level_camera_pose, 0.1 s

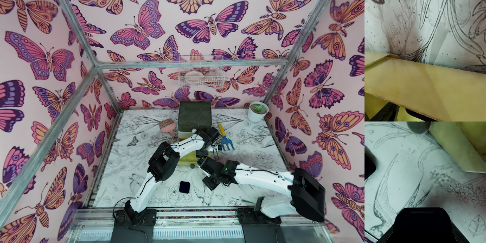R 136 836 267, -17 97 19, 74 0 68, 58. L 108 864 472, 3 94 33, -7 33 -94, 69. Camera 898, -1 78 63, 100 2 0
R534709317483597519574500568058 L527716368503594533493533406069

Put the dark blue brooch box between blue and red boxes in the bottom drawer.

R534709317483597519573500568018 L525710366499595530492530405067
